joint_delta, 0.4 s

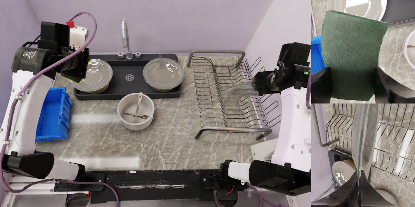R joints -16 75 95 -76 10 74, 285 -385 321, 51 -32 -80, -85 -3 -53, 4. L joints -11 84 107 -69 -10 7, 339 276 345, 71 5 -70, -15 -96 -22, 53. Camera -121 9 860, 51 -3 -86, -2 -100 2

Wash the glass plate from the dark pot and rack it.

R489545493448495474496 L500500500499500500478
